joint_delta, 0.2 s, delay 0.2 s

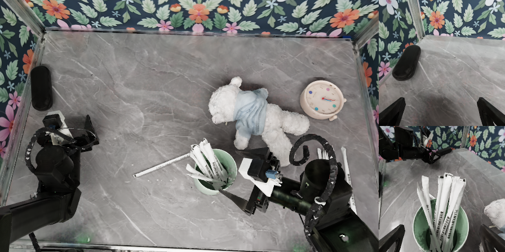R joints 23 55 33 -7 -40 -19, 232 -91 204, 36 85 -39, 92 -40 -1, 94. L joints 1 94 16 61 -15 -1, 374 354 90, 92 26 -29, 25 -97 -6, 96. Camera 156 0 762, 31 2 -95, 4 -100 -1

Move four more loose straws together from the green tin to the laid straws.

R542543490572536524501
